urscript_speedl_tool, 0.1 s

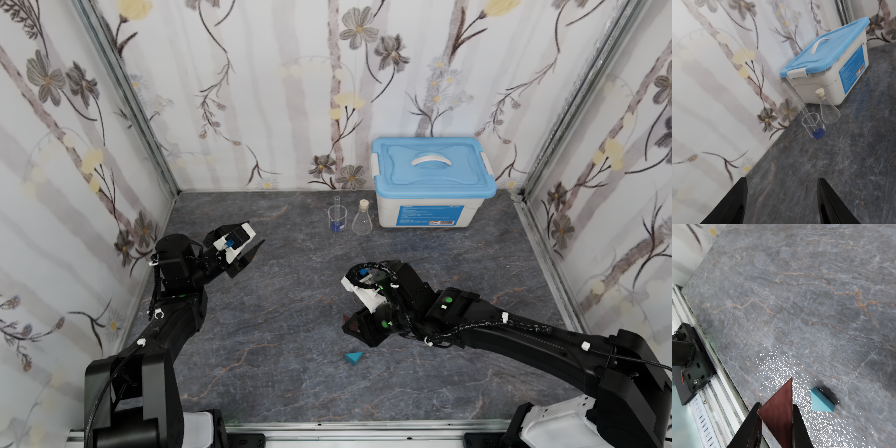R 33 741 333, -67 72 17, 63 42 66, 19. L -186 662 513, 62 13 77, 62 52 -59, 51. Camera 905, 0 77 63, 100 0 0

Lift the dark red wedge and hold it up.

speedl(in_tool([0.000, 0.000, 0.000, 0.00, 0.00, 0.00]), a=5) # right
rq_move(220) # right
speedl(in_tool([0.006, 0.028, -0.008, -0.07, 0.01, -0.02]), a=5) # left
rq_move(110) # left
